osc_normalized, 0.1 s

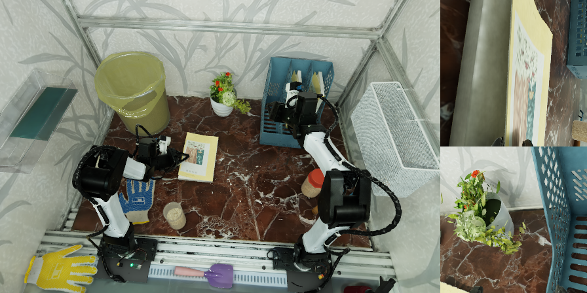R 503 -196 229, 80 41 -44, 24 -88 -40, 49. L 367 149 36, 50 -73 -47, 9 -49 86, 11. Camera -143 -29 938, 54 3 -84, 6 -100 0

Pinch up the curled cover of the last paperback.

[-0.017, 0.084, -0.036, 0.058, 0.093, 0.057, -0.15, 0.000, 0.001, -0.003, -0.004, -0.001, -0.005, 1.00]
